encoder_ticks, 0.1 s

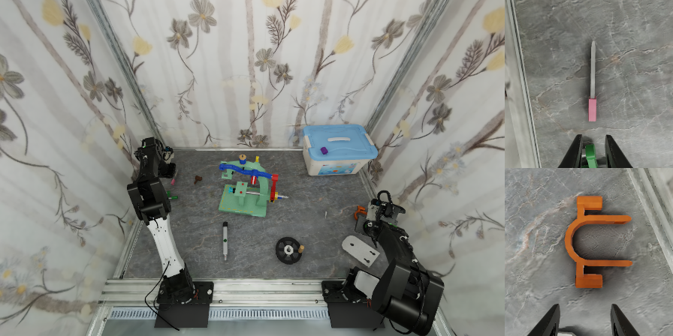R joints -28 65 29 -25 -4 -6, 235 -419 57, 47 -18 -87, -36 -93 -1, 45. L joints 20 136 124 -63 5 24, 493 473 77, 26 2 -96, -7 -100 -4, 22. Camera -126 60 897, 63 0 -78, 0 -100 0
1731,2787,2381,1766,2007,1974,45,2277,3598,3454,1334,2102,2316,22

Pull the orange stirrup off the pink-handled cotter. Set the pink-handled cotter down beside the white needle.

1731,2787,2381,1766,2007,1974,45,2282,3622,3478,1307,2112,2320,21
